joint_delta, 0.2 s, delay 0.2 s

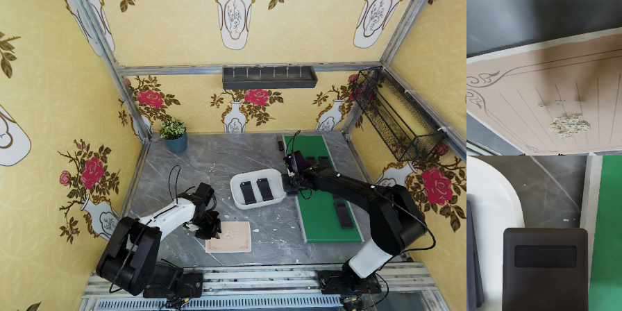R joints 27 97 63 -33 11 20, 357 -156 97, 45 2 -89, 8 -100 2, 47. L joints -23 82 39 -45 25 -98, 168 154 48, -12 -40 -91, 96 -28 -1, 19. Camera -119 85 871, 64 0 -77, -2 -100 -2

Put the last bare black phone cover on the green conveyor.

R415446448533465436456 L500500500500500500501
